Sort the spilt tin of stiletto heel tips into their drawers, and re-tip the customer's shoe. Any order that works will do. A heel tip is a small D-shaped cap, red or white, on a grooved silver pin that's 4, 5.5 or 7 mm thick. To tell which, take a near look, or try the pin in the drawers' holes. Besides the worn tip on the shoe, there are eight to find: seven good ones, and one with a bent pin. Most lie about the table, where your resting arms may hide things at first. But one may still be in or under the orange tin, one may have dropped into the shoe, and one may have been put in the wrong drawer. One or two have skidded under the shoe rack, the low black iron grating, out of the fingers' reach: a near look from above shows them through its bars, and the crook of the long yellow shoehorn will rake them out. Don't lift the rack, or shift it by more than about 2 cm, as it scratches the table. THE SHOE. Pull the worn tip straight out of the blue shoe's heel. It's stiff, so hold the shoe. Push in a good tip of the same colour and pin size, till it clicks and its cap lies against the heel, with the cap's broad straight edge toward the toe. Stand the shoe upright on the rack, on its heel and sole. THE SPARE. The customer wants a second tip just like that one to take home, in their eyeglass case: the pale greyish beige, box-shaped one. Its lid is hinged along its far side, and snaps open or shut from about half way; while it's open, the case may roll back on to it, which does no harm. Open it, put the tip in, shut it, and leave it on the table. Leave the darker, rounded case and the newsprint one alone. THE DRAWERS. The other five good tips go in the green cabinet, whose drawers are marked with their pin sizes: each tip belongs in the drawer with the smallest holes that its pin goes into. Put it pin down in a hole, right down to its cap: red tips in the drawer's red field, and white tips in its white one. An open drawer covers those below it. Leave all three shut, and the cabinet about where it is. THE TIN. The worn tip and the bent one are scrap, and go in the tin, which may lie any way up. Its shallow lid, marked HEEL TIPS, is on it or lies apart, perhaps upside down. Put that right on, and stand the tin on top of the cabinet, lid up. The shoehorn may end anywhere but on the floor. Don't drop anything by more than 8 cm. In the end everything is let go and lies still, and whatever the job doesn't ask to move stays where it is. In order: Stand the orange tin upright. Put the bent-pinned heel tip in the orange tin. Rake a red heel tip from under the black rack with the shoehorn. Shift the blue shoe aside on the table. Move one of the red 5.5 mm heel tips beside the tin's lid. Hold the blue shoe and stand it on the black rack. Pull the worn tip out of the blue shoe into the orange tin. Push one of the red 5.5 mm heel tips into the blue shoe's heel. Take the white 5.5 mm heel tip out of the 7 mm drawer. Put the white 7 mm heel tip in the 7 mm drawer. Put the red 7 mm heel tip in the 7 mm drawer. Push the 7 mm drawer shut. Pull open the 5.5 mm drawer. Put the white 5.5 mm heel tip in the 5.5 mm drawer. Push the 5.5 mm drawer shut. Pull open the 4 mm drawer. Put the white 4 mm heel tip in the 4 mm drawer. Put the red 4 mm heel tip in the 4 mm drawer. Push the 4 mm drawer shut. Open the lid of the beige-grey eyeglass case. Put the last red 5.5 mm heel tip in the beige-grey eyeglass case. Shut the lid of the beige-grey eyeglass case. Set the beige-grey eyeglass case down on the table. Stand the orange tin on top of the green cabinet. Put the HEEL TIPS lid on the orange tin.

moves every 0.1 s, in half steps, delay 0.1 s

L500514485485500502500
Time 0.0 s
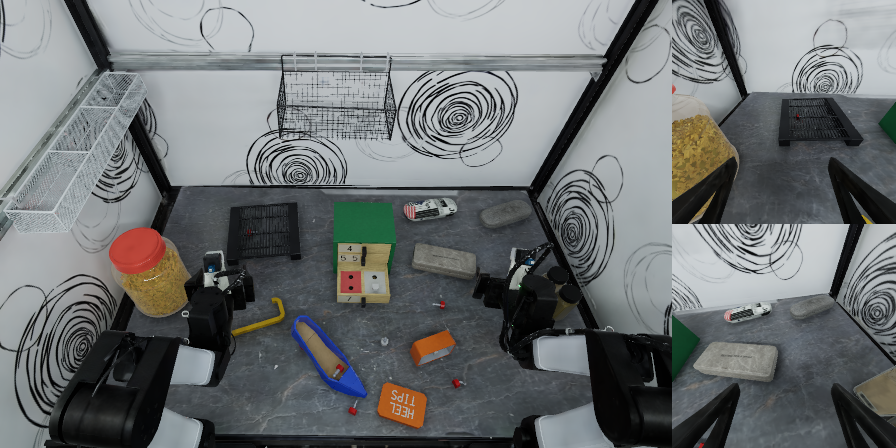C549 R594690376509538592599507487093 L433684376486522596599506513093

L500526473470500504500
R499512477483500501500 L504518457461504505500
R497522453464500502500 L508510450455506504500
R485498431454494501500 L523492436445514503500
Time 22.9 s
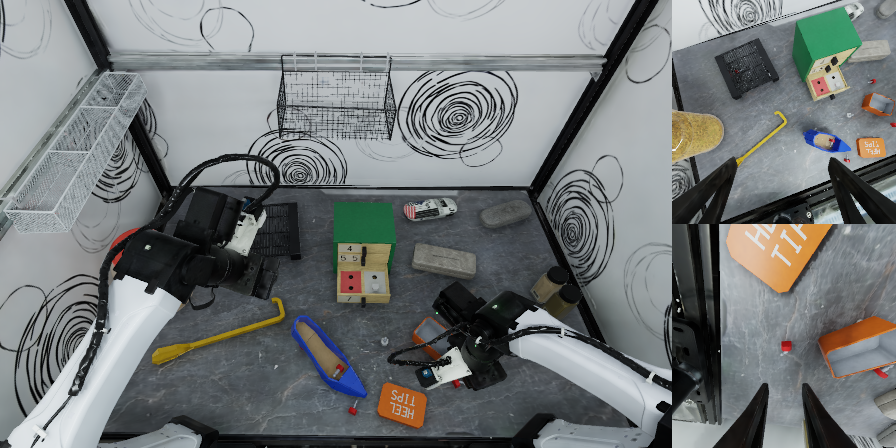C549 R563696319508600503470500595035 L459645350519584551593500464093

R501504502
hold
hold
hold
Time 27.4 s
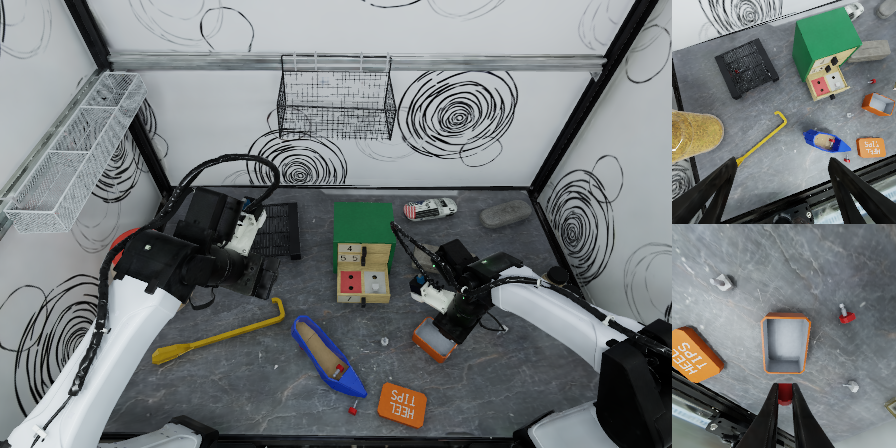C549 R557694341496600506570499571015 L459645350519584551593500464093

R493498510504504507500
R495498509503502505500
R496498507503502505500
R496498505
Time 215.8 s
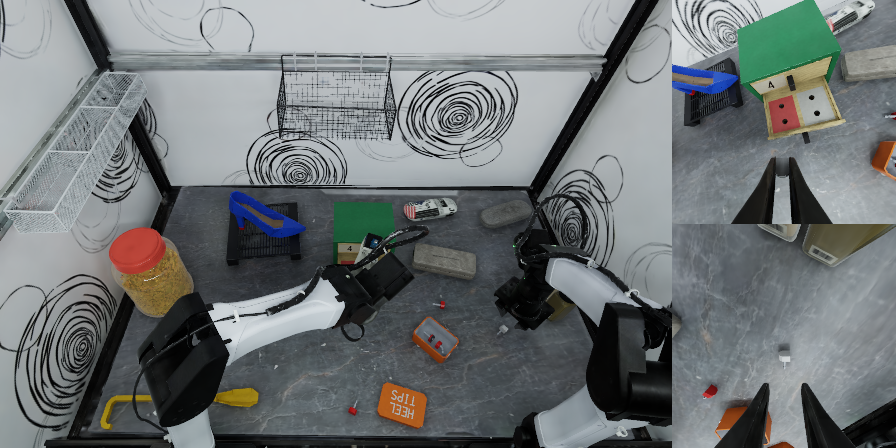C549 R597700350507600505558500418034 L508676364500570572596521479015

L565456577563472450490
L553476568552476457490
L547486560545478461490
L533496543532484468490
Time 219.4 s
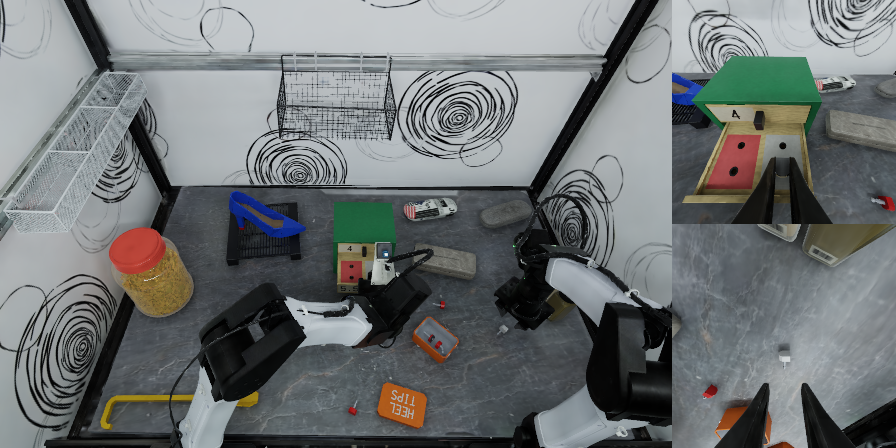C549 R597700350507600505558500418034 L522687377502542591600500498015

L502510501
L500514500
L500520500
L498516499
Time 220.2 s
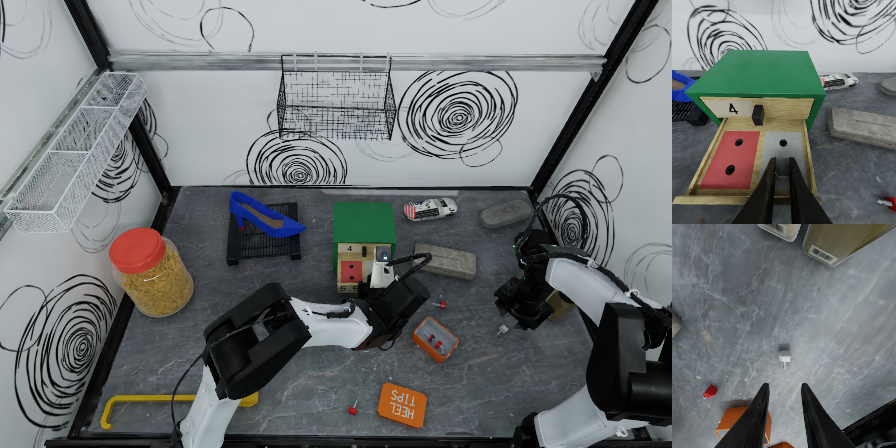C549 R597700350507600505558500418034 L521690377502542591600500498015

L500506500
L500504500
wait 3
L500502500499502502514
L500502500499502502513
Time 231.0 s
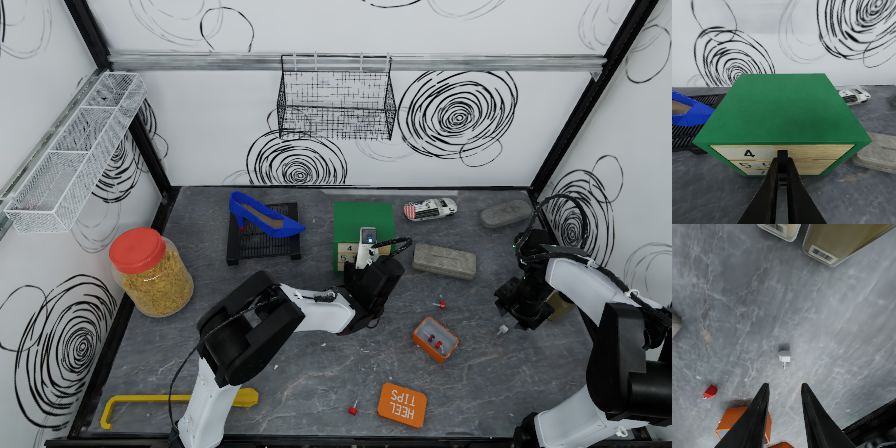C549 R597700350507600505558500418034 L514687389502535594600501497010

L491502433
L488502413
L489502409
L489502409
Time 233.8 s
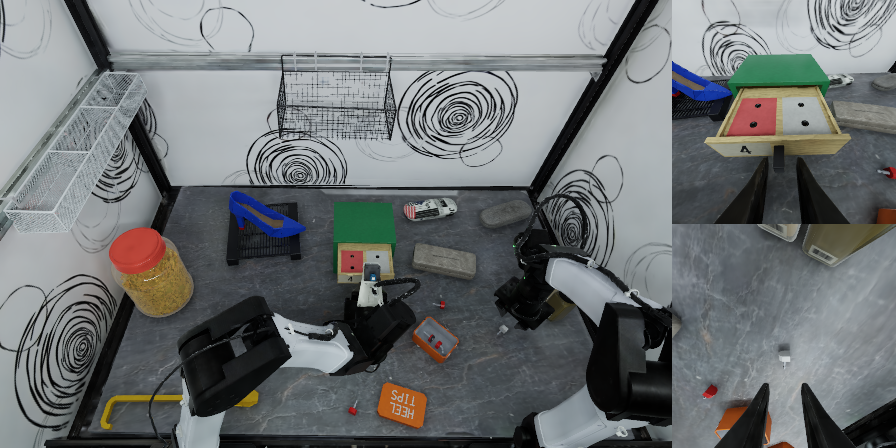C549 R597700350507600505558500418034 L515688367504536593600501495030

L485492479499496504500
L476490455495494509500
L451480432487498517500
L436480414480504525500
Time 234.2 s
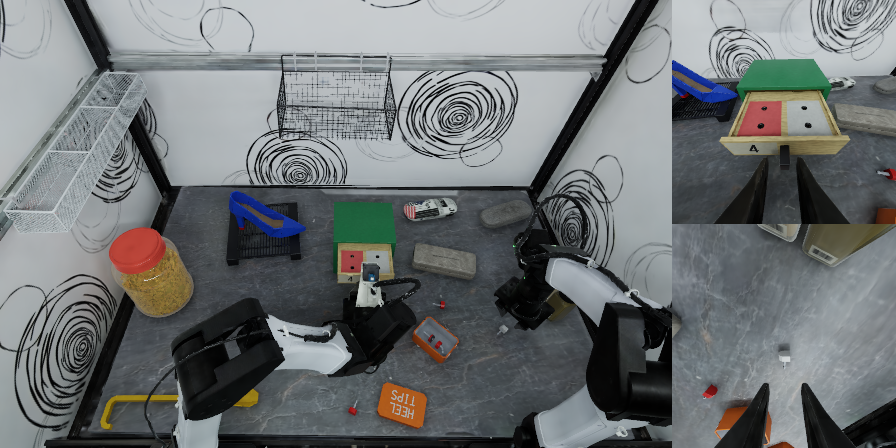C549 R597700350507600505558500418034 L513684364502535594600502497030

L409472421468514532500
L393468433456520537500
L392462456448528535500
L396466471442536533500
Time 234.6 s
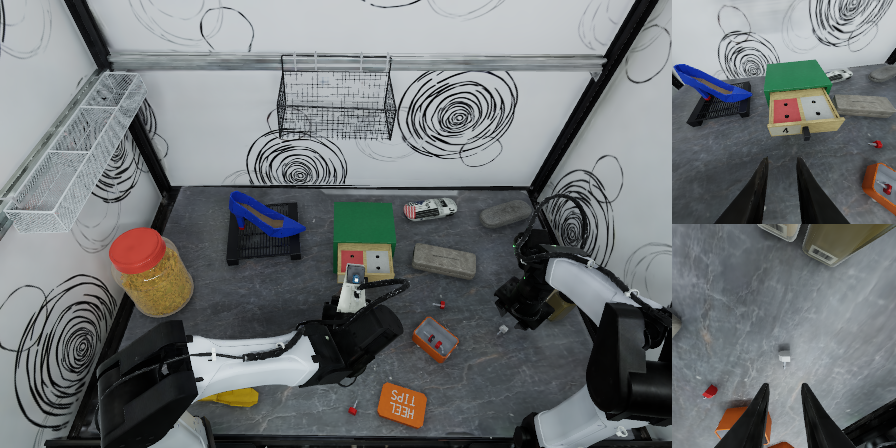C549 R597700350507600505558500418034 L501672354505544590599508490030

R502520513504500499500 L407466491442542527500
R505540526509498496500 L425456501442548519500
R504556522507498498500 L435446516450548506500
R503564511 L442444527457550498500
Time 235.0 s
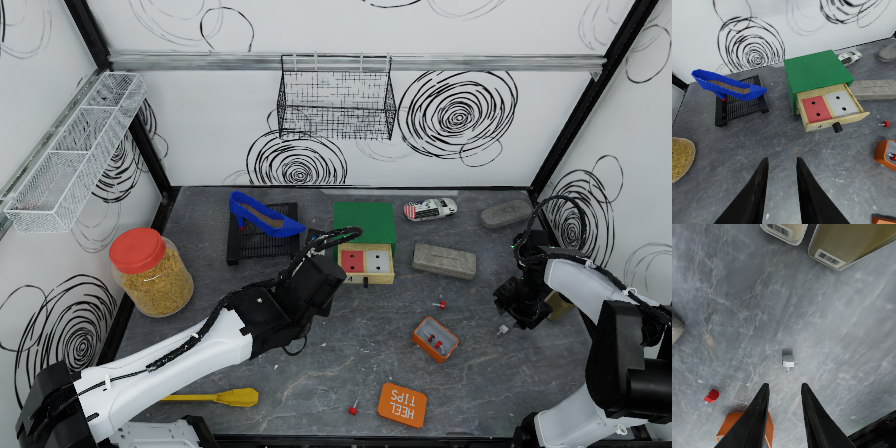C549 R597702352507600506558501418034 L483659358511562578597511478030

R505552506501498498500 L448452537466542494500
R503544503 L455454545474536490500
R504534501498498499500 L471472550482524491500
R502528494496498499500 L478490552486512492500
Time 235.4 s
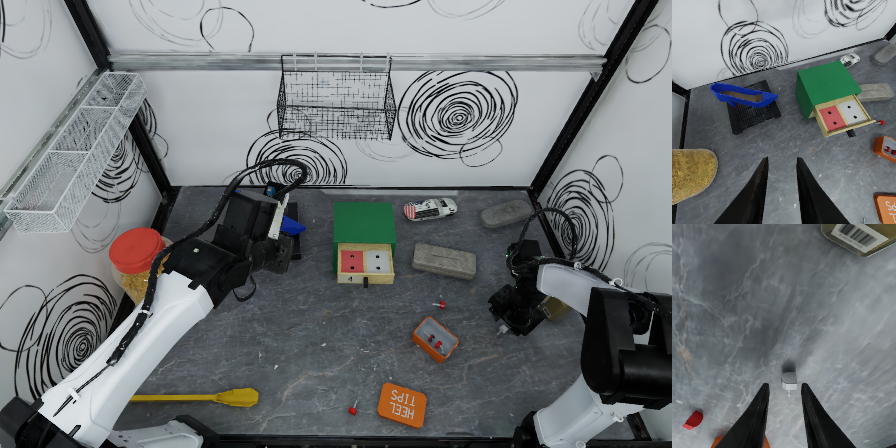C549 R597710352507600506558501419034 L468645369519568571595505470030

R502520494 L498508529487510494500
R502512494 L511510512488510497500
R502510494 L519508499491510495500
R502508494 L517506499493508496500
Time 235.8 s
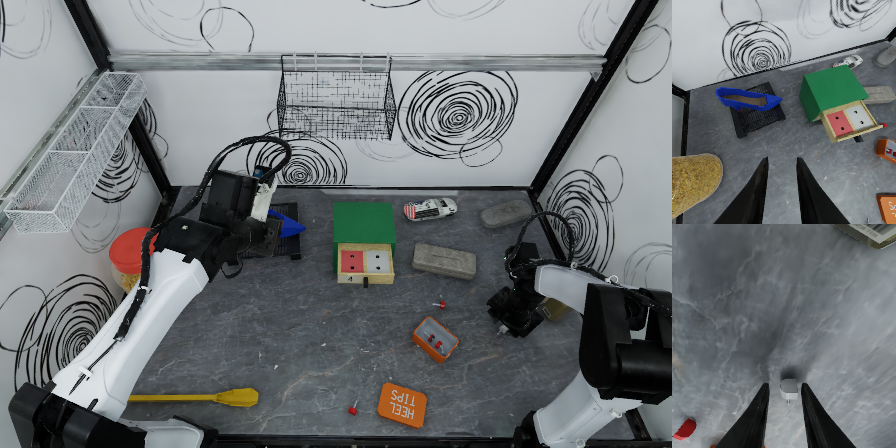C549 R597712352507600505558500419034 L464645374520570569595503469030

R502508494 L516506501493508496500
R502508494 L516506501495508496500
R502508494 L514506502495506496500
R503506497 L508506500
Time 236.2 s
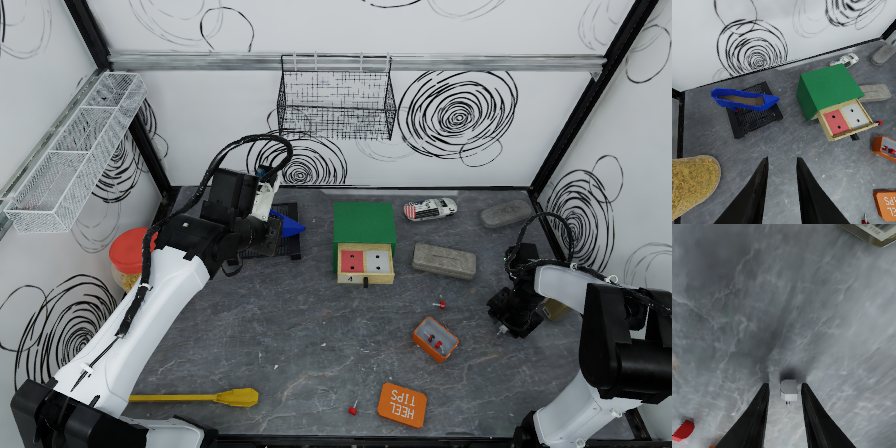C549 R597713351507600505559500419034 L465645374523571567594502466030

L504502499
hold
hold
hold
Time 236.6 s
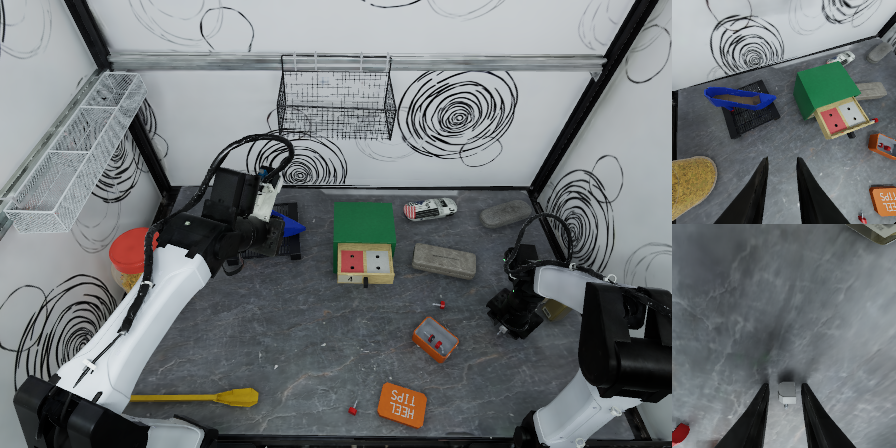C549 R597713351507600504559499419034 L466645374524571566594500465030

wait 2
R500500500500502500494
R498500499500500500494
R498500499500500500488
R500500500500502500488
R500500500500500500488
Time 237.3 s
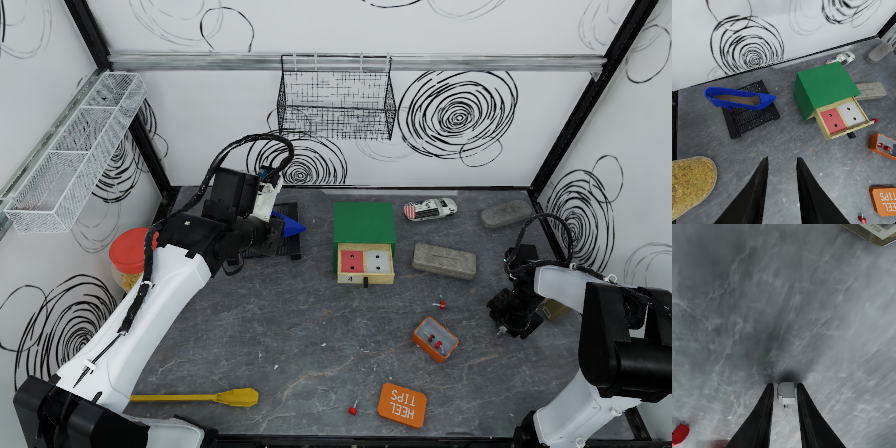C549 R597713351507600504559499419022 L466645374524571566594500465030

R500500500500500500490
R498500499500500500491
R498500499500500500495
R500500500500500500495
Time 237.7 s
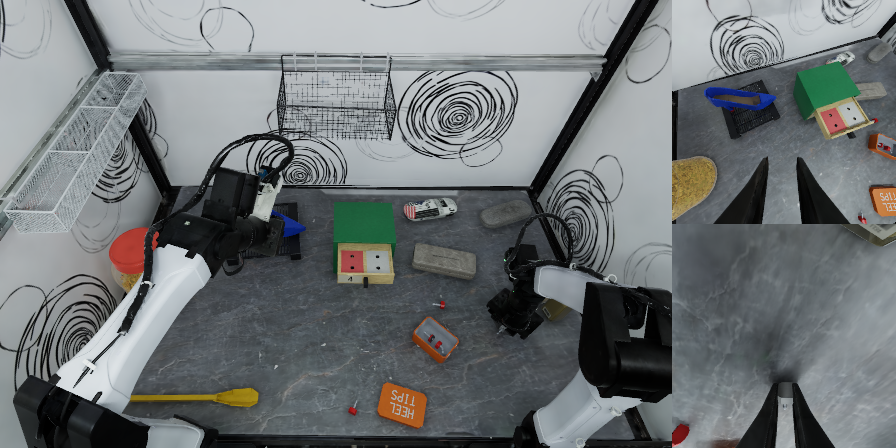C549 R597713351507600504559499419015 L466645374524571566594500465030

R496478491496496501495
R494456479491494502504
R479444487496478501500
R469432506506462500500
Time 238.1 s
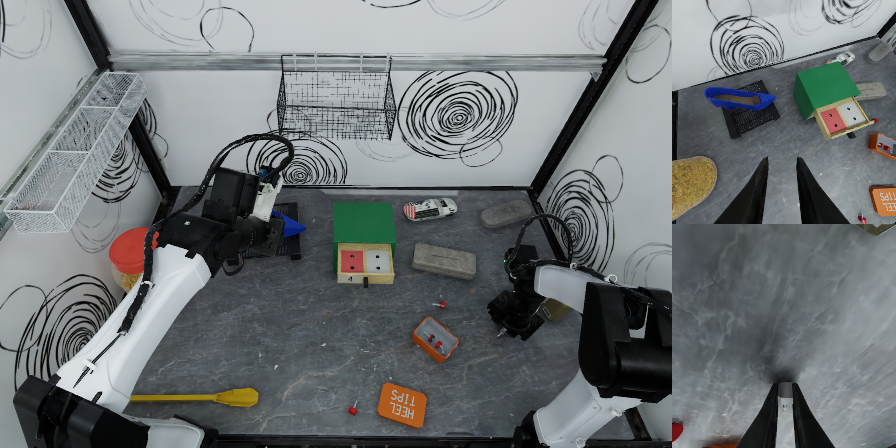C549 R597712349507600501560496420015 L466645374524571566594500465030

R459456519513454500500
R455484520515454500500
R467512513510468501500
R479526506508482502500
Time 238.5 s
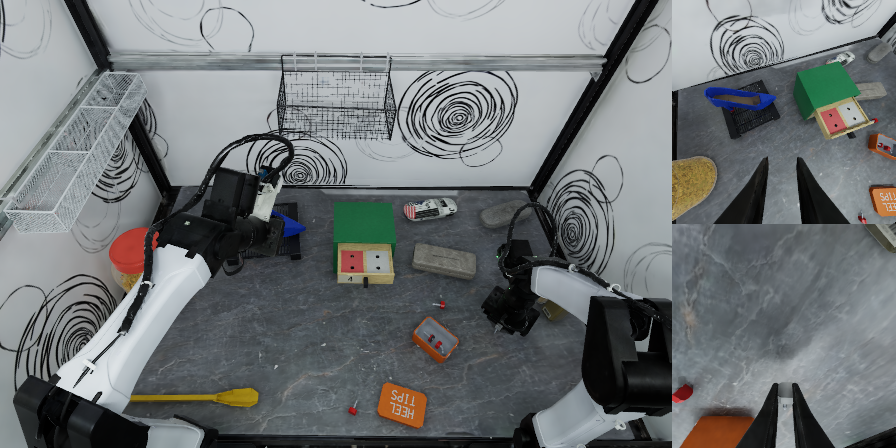C549 R592708350507600505574498433015 L466645374524571566594500465030

R489524503504492501500
R491520502501496502500
R491514502
R493506502
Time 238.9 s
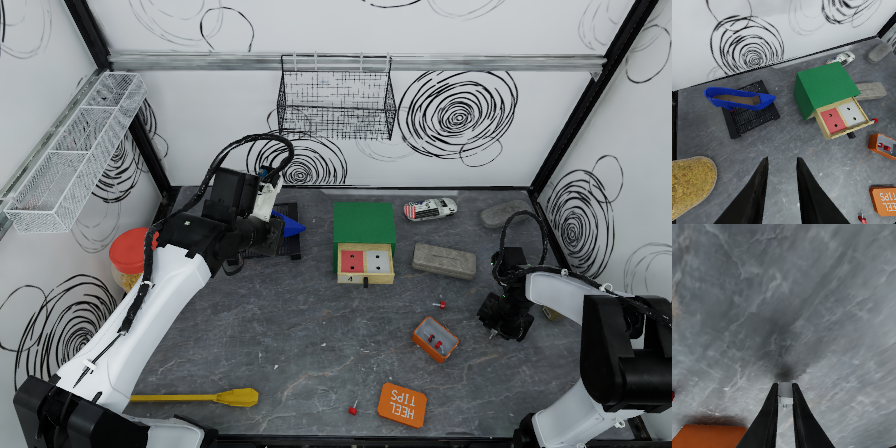C549 R591712349507600505576498436015 L466645374524571566594500465030

R493500504
R493498504
R493498504
R493498502
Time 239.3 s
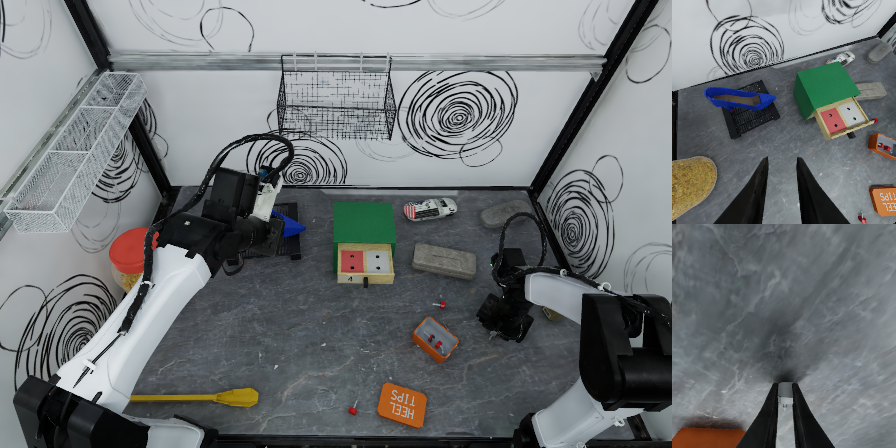C549 R591713349507600505577498436015 L466645374524571566594500465030

R493498502
R493498502
R495498503
R496498501
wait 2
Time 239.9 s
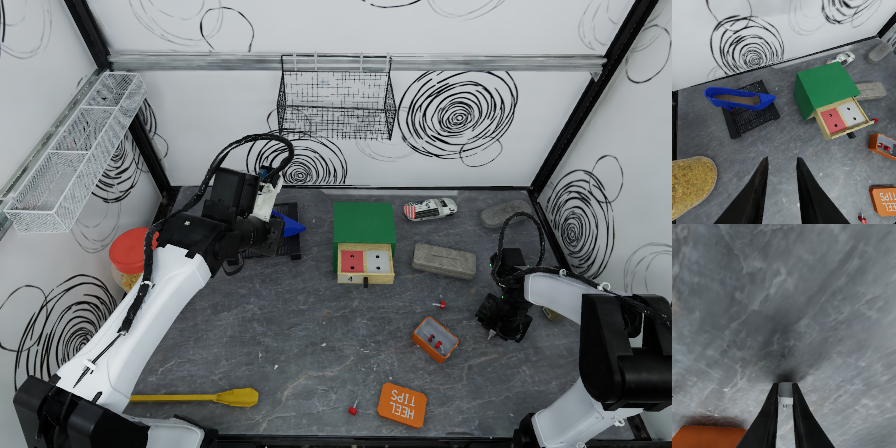C549 R590713349506600506577499437015 L466645374524571566594500465030

hold
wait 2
R502498501500500500520
R502498501500500500520
R502498501500500500513
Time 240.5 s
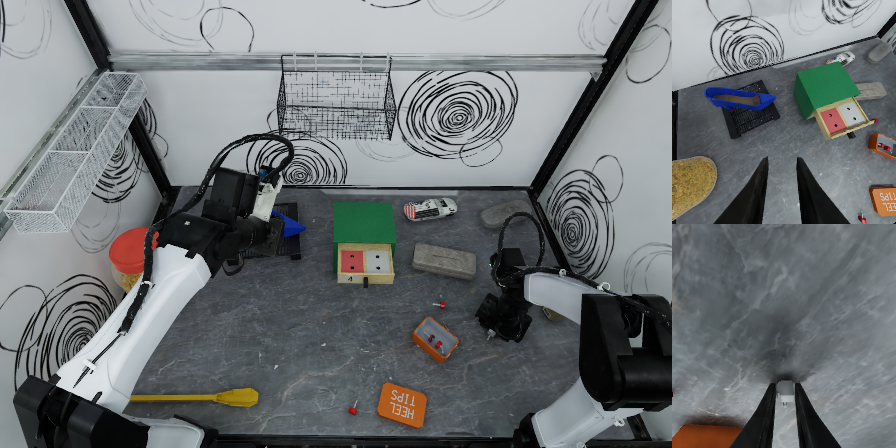C549 R590713349506600506577499437027 L466645374524571566594500465030

R500498500
R501498502
R502498501
R499470475489500503500
R494442448476500503500
R487406452473500513500
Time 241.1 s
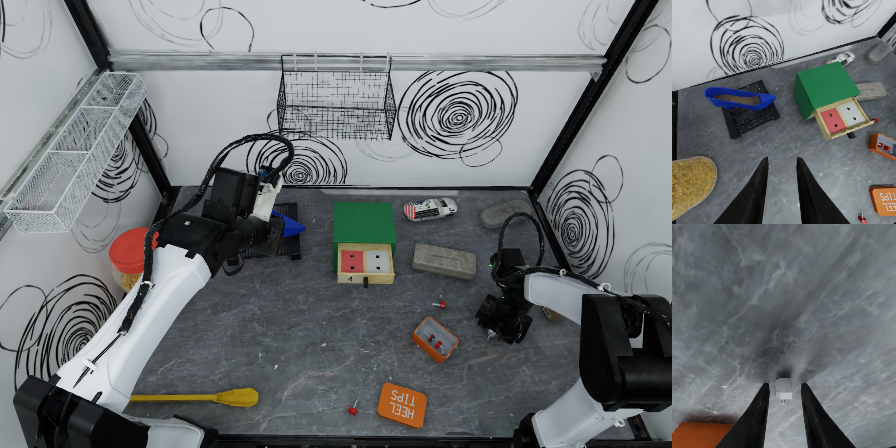C549 R589710346505600501578497437033 L466645374524571566594500465030

R481386465473500519500
R488416490480502519500
R499454504485504514500
R501488498486504511500
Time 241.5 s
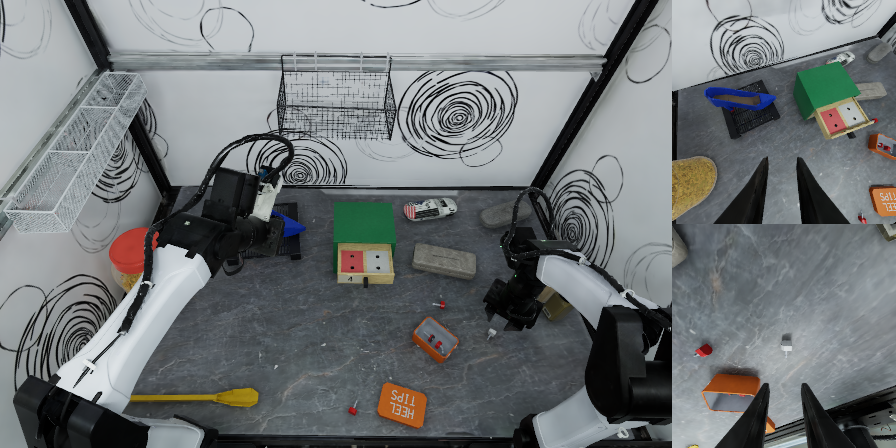C549 R588696347498600498578500437033 L466645374524571566594500465030

R500504494488502507500
R500506492491500504500
R501502496493500502500
hold
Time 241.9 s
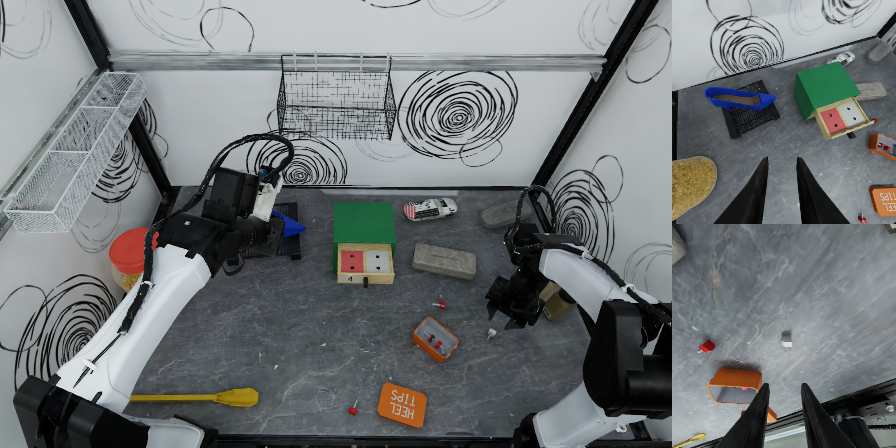C549 R588695347495600494578500437033 L466645374524571566594500465030

hold
hold
hold
hold
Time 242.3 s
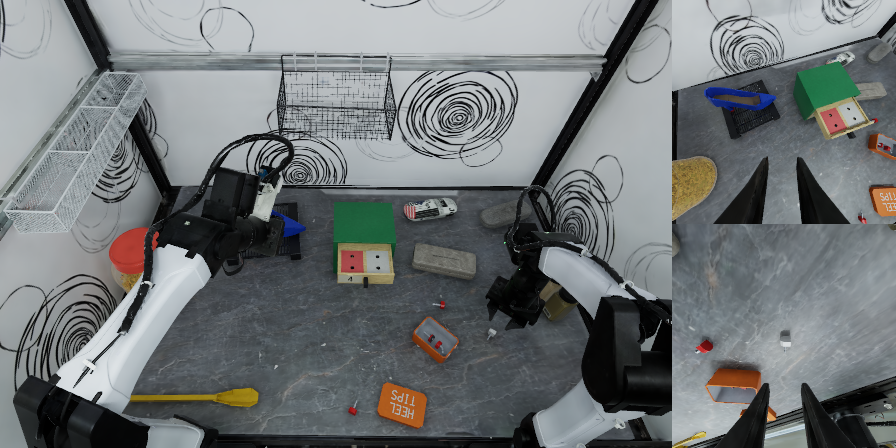C549 R588696347495600492577499437033 L466645374524571566594500465030

hold
hold
R493510494488498513500
R489520488476496526500
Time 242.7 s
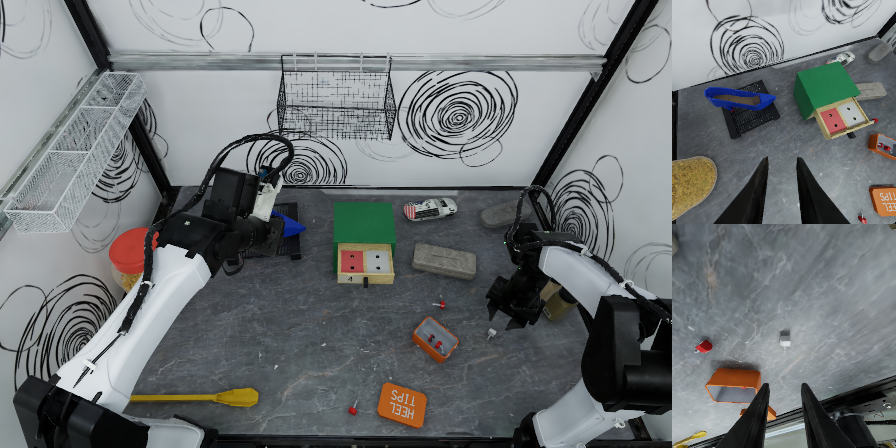C549 R588696347494599491577499437033 L466645374524571566594500465030

R493530490468496530500
R494532492466498530500
R498534499474498526500
R502538509479500521500
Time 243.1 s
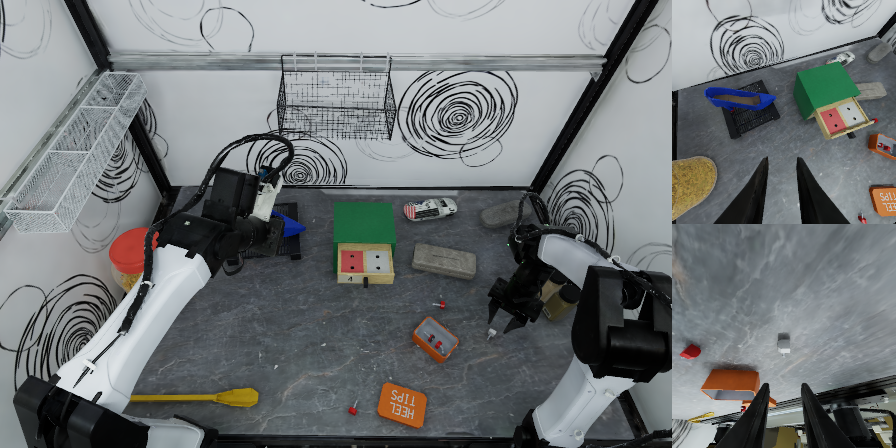C549 R589701347482596477577499436033 L466645374524571566594500465030

R504544509488500511500
R505548510496500505500
R502540507499500502500
R503538505
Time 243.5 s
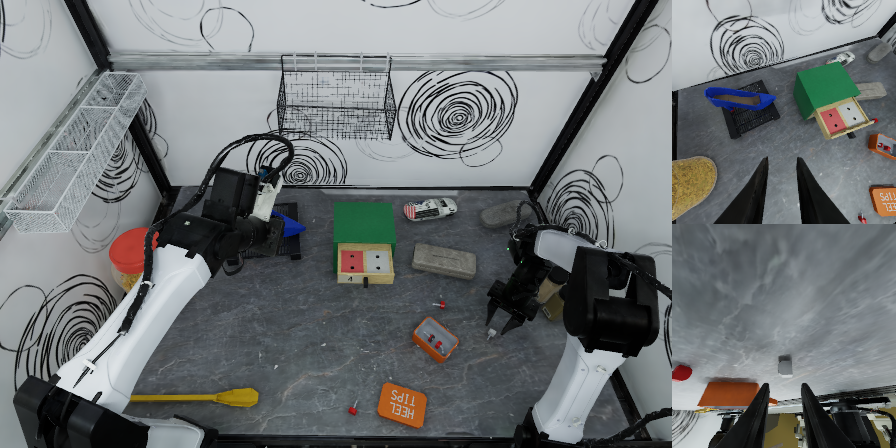C549 R590708349477593470577499436033 L466645374524571566594500465030

R501532496497500503500
R499528489495500503500
R496520484493500502500
R496514486
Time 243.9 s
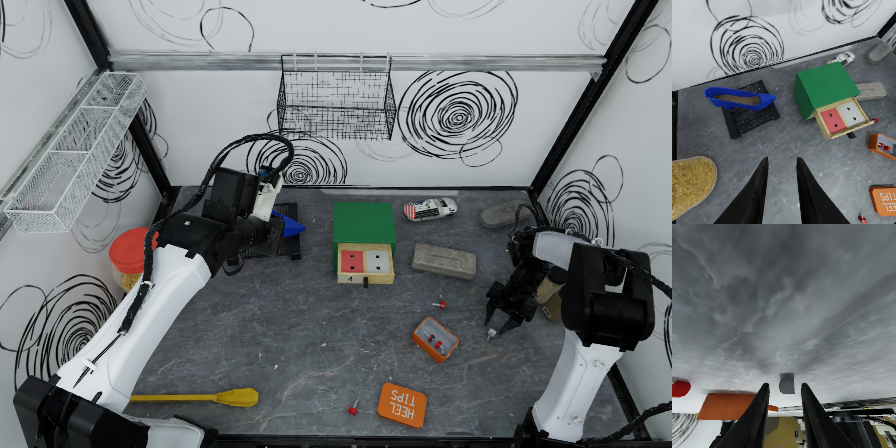C549 R591712351476593471577500436033 L466645374524571566594500465030

R494510486
R494510486
R496508486
R496510486
R496508486
R496506491
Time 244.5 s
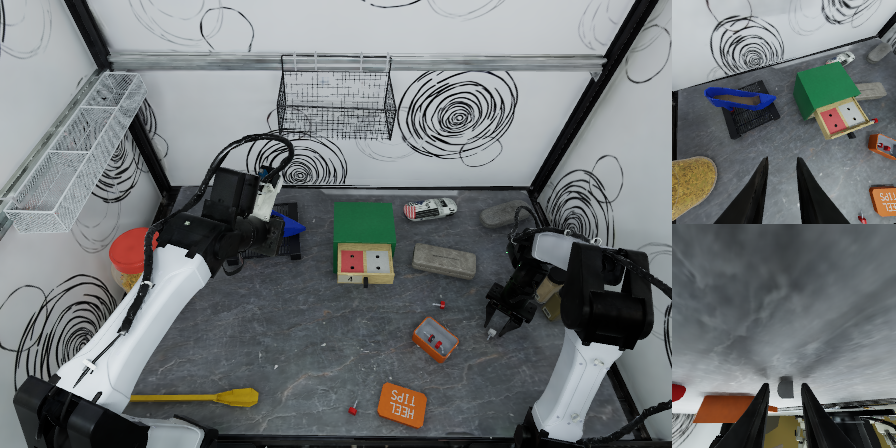C549 R591713350476592470577499436033 L466645374524571566594500465030

R497502497
hold
hold
R500500500500500500467
